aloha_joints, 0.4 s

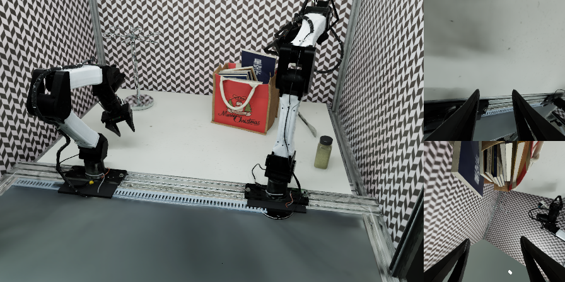R joints -16 93 110 -69 -63 107, 373 -253 387, 50 78 -37, -85 37 -37, 80. L joints -6 53 40 -65 14 -24, 158 247 97, 15 -27 -95, 27 -91 31, 50. Camera -891 -226 733, 84 13 -52, 15 -99 1
[-0.100, 0.927, 0.697, -1.133, 0.251, -0.416, 0.54, -0.283, 1.630, 1.926, -1.213, -1.099, 1.863, 0.85]

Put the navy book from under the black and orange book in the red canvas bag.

[-0.100, 0.927, 0.697, -1.133, 0.251, -0.416, 0.53, -0.283, 1.554, 1.879, -1.195, -1.112, 1.863, 0.86]
